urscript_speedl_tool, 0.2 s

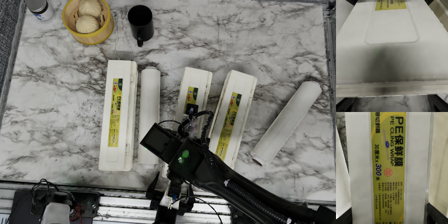R 48 701 67, 10 94 33, 98 -2 -22, 83. L 15 759 -53, 19 50 84, 97 3 -24, 93. Camera 780, 0 98 21, 100 0 0

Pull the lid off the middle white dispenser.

speedl(in_tool([0.005, -0.003, 0.001, 0.00, 0.00, 0.00]), a=5) # right
rq_move(65) # right
speedl(in_tool([0.000, 0.000, 0.004, 0.03, -0.01, -0.01]), a=5) # left
rq_move(0) # left
